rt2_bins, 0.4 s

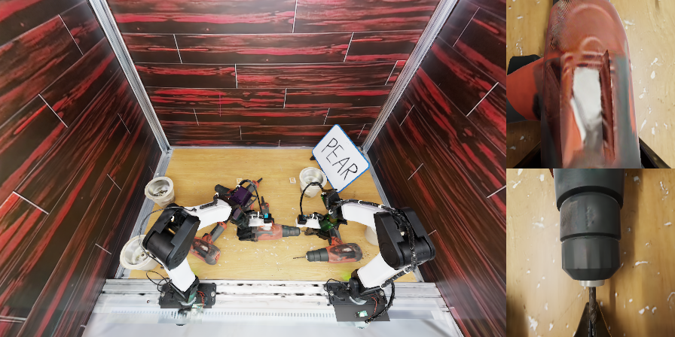R 225 -164 14, -5 54 -84, 100 -1 -7, 2. L 225 58 35, -7 -50 -86, -100 4 6, 69. Camera -134 62 897, 63 0 -78, 0 -100 -1

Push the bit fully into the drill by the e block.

0 140 105 134 115 125 111 255 141 137 145 127 123 138 180
